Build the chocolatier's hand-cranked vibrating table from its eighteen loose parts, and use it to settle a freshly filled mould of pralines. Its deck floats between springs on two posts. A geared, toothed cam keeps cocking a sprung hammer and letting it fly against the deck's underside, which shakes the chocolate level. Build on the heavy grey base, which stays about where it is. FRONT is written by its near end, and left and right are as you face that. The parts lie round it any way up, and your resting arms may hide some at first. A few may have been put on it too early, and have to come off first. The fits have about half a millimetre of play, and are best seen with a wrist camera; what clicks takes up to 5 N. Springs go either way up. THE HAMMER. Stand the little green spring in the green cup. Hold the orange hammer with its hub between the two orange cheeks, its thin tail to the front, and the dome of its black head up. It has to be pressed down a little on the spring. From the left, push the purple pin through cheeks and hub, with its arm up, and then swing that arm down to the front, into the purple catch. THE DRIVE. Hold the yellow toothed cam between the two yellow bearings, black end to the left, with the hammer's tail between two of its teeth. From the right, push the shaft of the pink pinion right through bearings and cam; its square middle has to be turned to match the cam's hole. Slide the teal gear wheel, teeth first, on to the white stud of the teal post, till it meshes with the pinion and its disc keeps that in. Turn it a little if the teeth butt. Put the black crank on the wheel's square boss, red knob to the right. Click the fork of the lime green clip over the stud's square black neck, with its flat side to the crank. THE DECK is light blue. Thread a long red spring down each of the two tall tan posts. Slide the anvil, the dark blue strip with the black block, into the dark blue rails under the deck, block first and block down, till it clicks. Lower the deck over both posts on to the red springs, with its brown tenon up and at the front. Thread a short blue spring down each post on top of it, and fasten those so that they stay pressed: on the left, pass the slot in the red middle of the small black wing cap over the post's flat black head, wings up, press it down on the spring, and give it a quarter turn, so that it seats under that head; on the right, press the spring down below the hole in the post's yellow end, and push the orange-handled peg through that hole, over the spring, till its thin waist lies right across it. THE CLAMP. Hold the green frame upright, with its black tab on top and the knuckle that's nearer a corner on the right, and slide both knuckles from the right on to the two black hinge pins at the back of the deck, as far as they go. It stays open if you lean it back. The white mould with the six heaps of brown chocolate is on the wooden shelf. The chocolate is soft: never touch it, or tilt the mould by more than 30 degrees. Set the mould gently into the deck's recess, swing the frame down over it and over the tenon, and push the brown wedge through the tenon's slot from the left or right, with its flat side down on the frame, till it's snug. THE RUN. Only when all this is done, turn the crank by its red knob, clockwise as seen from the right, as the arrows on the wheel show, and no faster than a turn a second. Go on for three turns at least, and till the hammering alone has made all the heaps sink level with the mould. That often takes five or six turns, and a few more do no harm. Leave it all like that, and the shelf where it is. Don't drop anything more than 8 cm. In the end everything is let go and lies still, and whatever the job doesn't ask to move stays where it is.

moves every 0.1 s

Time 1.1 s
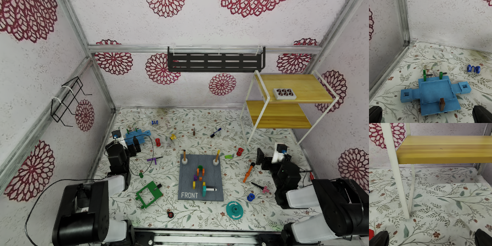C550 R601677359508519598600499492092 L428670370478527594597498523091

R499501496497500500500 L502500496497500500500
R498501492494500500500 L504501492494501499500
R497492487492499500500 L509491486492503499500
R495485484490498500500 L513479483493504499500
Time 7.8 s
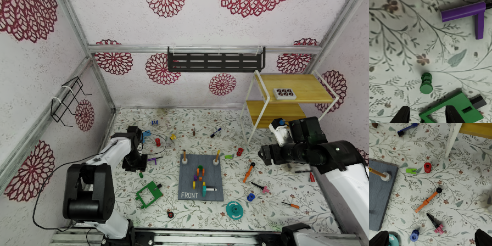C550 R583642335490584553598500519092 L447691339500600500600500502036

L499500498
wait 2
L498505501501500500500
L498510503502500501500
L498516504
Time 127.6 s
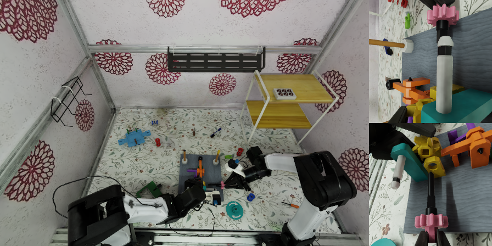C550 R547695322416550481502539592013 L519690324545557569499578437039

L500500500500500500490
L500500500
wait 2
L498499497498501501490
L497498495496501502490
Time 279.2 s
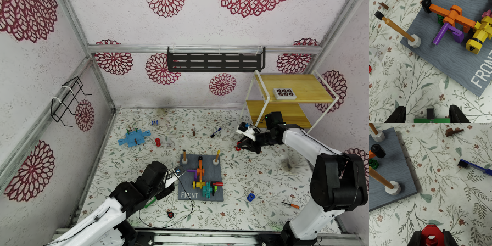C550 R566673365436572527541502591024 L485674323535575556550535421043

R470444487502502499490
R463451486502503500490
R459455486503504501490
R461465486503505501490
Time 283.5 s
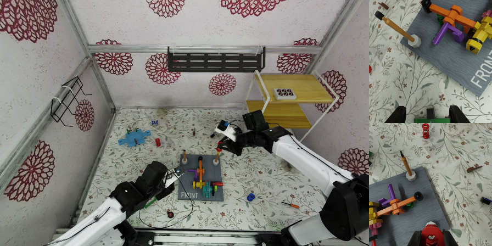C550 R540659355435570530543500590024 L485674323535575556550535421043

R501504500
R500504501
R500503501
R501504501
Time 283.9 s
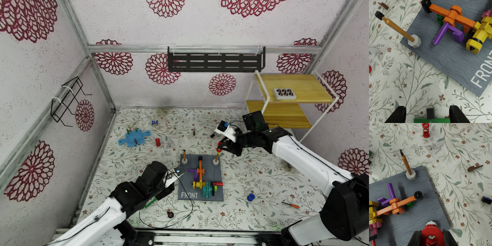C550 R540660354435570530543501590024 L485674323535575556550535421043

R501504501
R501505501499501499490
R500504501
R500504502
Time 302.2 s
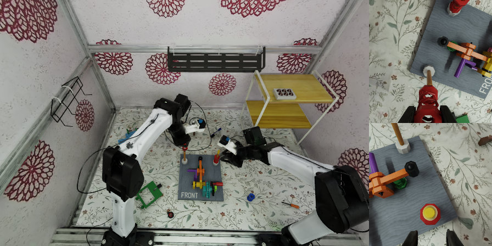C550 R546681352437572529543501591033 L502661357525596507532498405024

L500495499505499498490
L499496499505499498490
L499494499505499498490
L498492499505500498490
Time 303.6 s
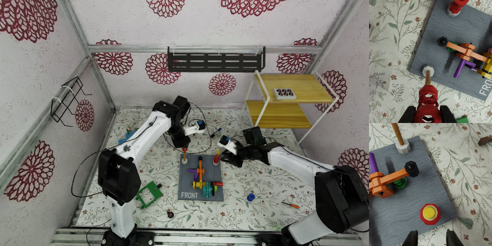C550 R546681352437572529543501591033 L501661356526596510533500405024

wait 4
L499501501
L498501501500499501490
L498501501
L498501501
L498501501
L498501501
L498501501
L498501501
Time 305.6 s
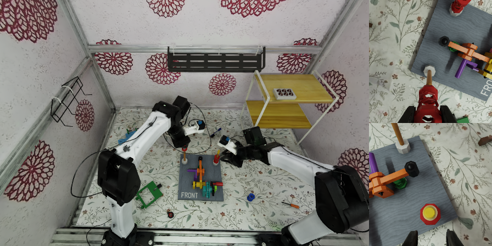C550 R546681352437572529543501591033 L501662356526596510533501406024

L500505500
L500504501
L501503501
L501503501
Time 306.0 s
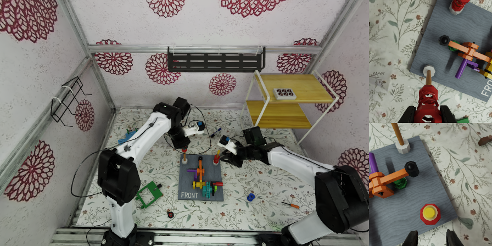C550 R546681352437572529543501591033 L501663356525596510533501406024

L500502501
L500503501
L500503501
L501505501
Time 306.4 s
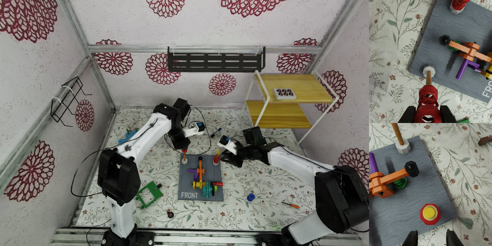C550 R546681352437572529543501591033 L501665356525596510533501406024

L501506501
L500506501
L501506501
L501506501
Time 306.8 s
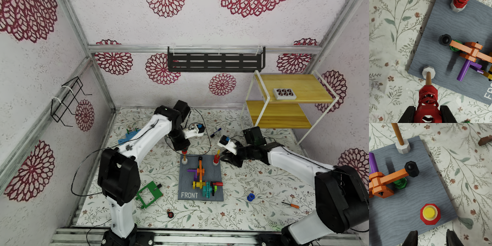C550 R546681352437572529543501591033 L501667356525596509533500406024

L501505501
L501505501
L500505501501501499490
L500504501
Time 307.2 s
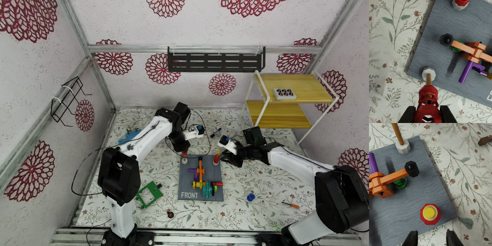C550 R546681352437572529543501591033 L501670356525596509534500406024

L501504500
L501505500
L501505500
L501504500
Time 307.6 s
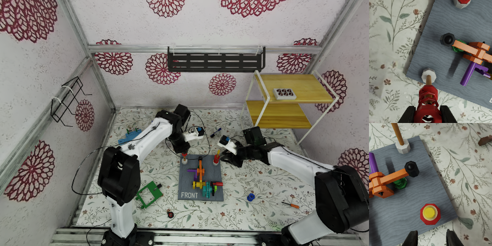C550 R546681352437572529543501591033 L501673356525596509534500406024

L501504500
L501504500
L501504500
L500505500
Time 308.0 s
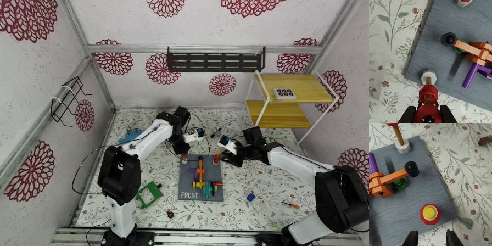C550 R546681352437572529543501591033 L501675356525596509534500406024

L501504500
L501505500
L501505500
L501505500
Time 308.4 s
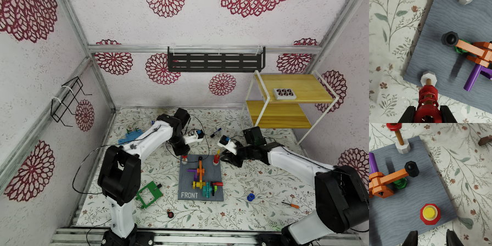C550 R546681352437572529543501591033 L501678356525596509534500406024

L501505500
L501506500
L501505500
L501506500
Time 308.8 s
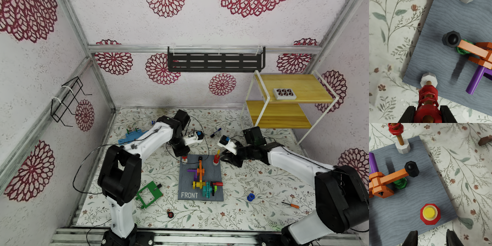C550 R546681352437572529543501591033 L501680356526596510533501406024

L501507500
L501507500
L501508500
L501509500
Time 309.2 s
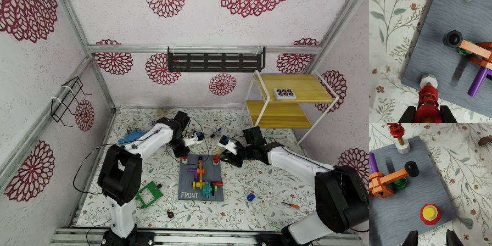C550 R546681352437572529543501591033 L501682356526596510533501406024

L501509500
L501510500
L501512500
L501512500
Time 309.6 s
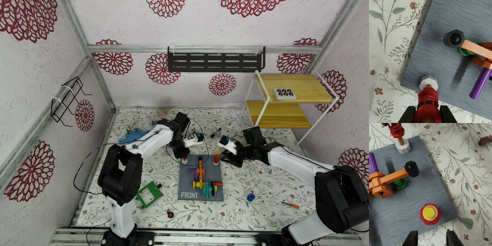C550 R546681352437572529543501591033 L501683356526596510533501406024

L501513500
L501515500498501501490
L501515500497501502490
L501518500495501503490
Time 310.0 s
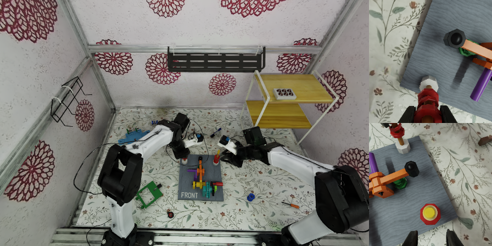C550 R546681352437572529543501591033 L501684356526596511534501406024

L501520500495501503490
L501520500495501503490
L501516500496501502490
L501509499497501502490
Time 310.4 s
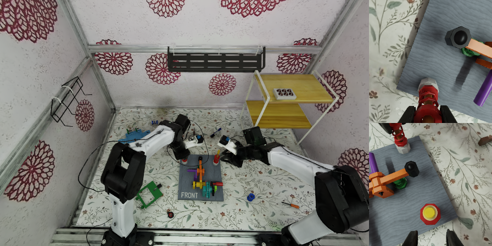C550 R546681352437572529543501591033 L501687356525597508534499406024

L501508499
L501508499
L501508499
L500507499
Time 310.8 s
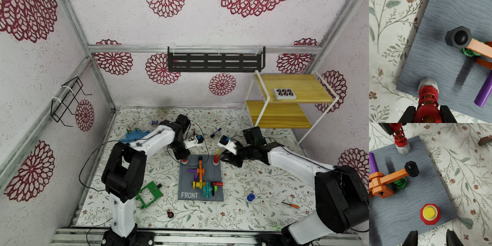C550 R546681352437572529543501591033 L501687356524597507533499406024

L500506500
L500506499
L500505499
L500505499
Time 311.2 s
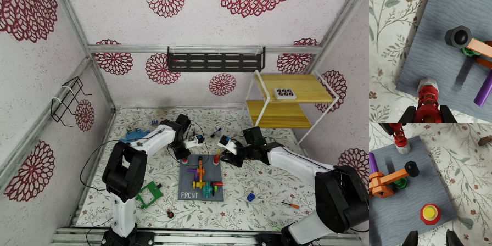C550 R546681352437572529543501591033 L501687356524597507533498406024

L500505500
L500502499498500502514
L500498498496500503509
L500498498496500503508
L500494498
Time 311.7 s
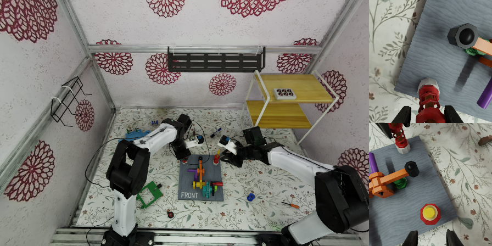C550 R546681352437572529543501591033 L501689357521598503533496406033

L500491497
L500492498
L501493499
L501493499
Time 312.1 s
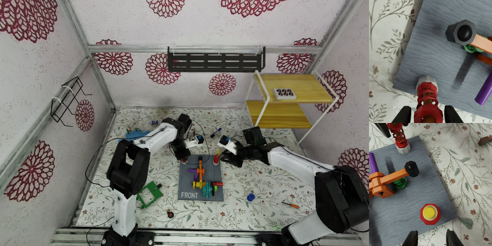C550 R546681352437572529543501591033 L500689356520598502533495406033

L502493500
L502494500
L502494500
L501494500
L501494500
L501495501
L501495501
L501495501
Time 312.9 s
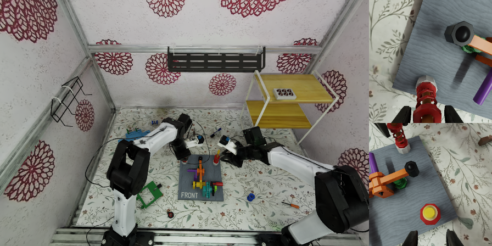C550 R546681352437572529543501591033 L501688356520598502534495406033

L501495501
L501497500
hold
hold
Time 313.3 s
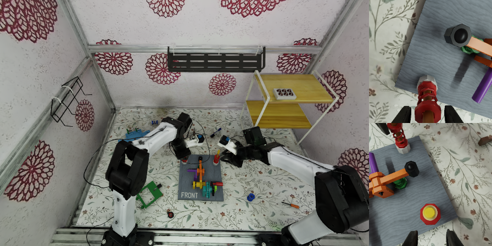C550 R546681352437572529543501591033 L501687356520598503533496406033

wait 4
L498495500502500498500
L497489501503500496500
L488485498505500494500
L482485495506500493500
L469493492504500493500
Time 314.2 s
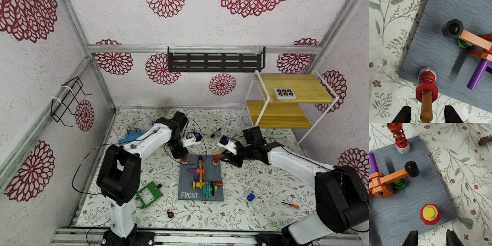C550 R546681352437572529543501591033 L497681355525596508535499406033

L463499492504501493500
L469504494503502494500
L469507494502503495500
L469507495502504495500
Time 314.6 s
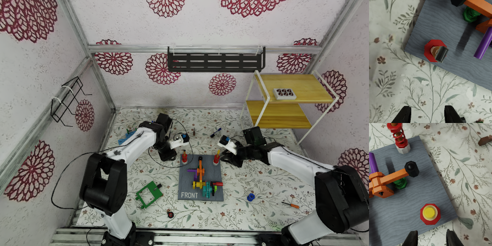C550 R546681352437572529543501591033 L485681352529595511537499407033

L466508493502504495500
L462509496502503495500
L462508499502504495500
L465509501502504495500
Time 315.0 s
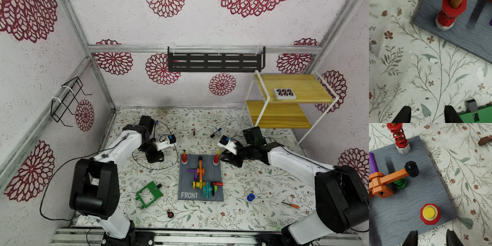C550 R546681352437572529543501591033 L471682352532594513539499408033

L465509505502504495500
L465510507501504495500
L466510508501504495500
L466513512500504495500
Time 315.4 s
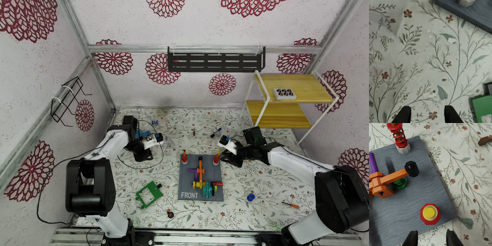C550 R546681352437572529543501591033 L458682355535592516541501409033

L466513515499505494500
L469512515499505494500
L470512518499504494500
L472512519499504494500
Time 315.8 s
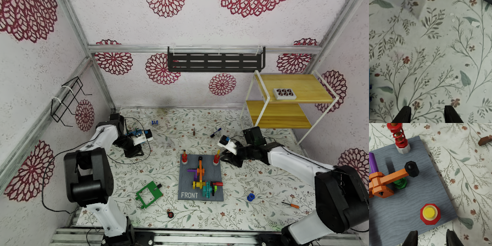C550 R546681352437572529543501591033 L446684362537591518541501409033

L475512519498504494500
L475513521498503494500
L476512523498503493500
L478513523497503493500
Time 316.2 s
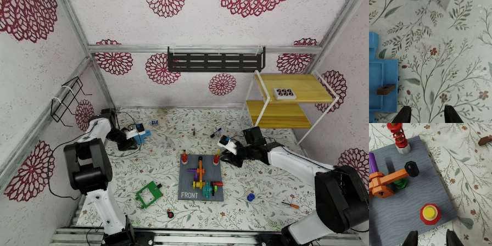C550 R546681352437572529543501591033 L437684372539590520541502409033

L481514520497502493500
L485514515497502494500
L489514510496502494500
L492513508497502494500
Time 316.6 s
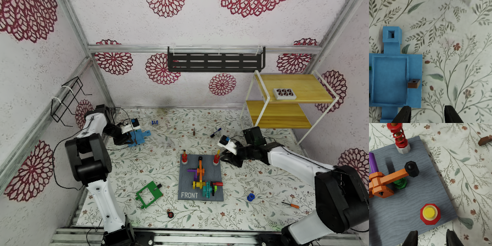C550 R546681352437572529543501591033 L431685380540589521541503409033

L494514505496502494500
L496515503496502495500
L496515502497502495500
L496515502497501496500
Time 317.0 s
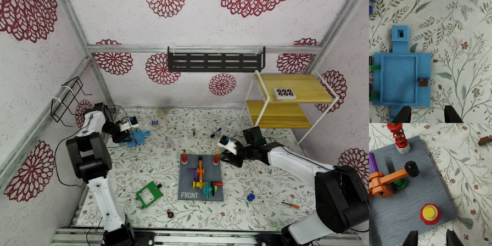C550 R546681352437572529543501591033 L428685383541589521540504408033

L496515502498501496500
L495516504498501496500
L496516503498501496500
L497516502497501496500
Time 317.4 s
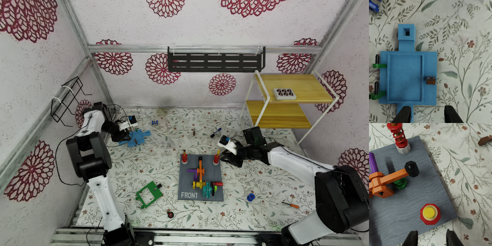C550 R546681352437572529543501591033 L427685385541588523540505409033

L499516499497501496500
L500515498497501496500
L501516497497501496500
L501516497497501496500
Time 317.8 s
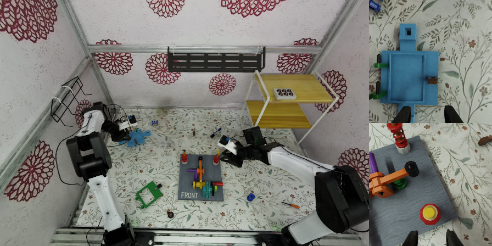C550 R546681352437572529543501591033 L427685385541588523540505409033

L501516497497501496500
L500515497497501496500
L500510497497501497500
L501504498
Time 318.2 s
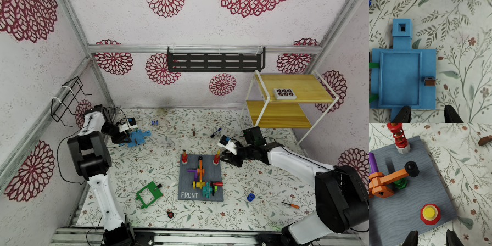C550 R546681352437572529543501591033 L426689384544588519540500408033

L502499499
L501496501
L501497501
L500497501
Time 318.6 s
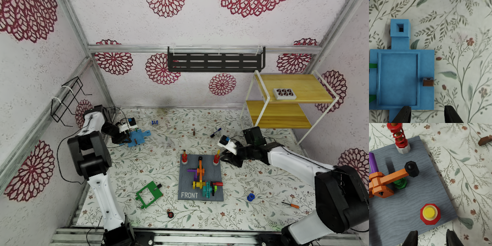C550 R546681352437572529543501591033 L427689384545587519539500408033

L500498501
hold
hold
hold
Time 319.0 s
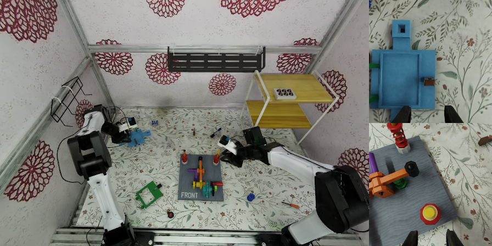C550 R546681352437572529543501591033 L427689384544587519539500408033

hold
L505507504502501500500
L510512508503501500500
L510513507503501500500
L511516506
L510515505
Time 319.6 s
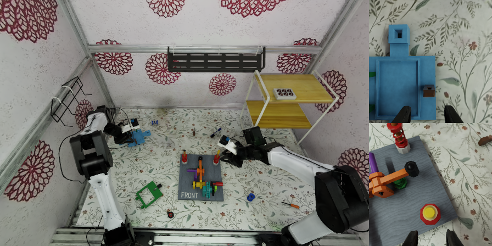C550 R546681352437572529543501591033 L429692386545587520537502407033

L508516504
L507515504
L506513503
L506512502499499499500
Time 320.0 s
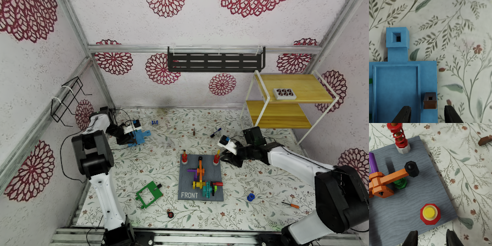C550 R546681352437572529543501591033 L431694387544587521537504407033

L507514499497499498500
L507515498496499498500
L507515498497498498500
L506511498497498499500
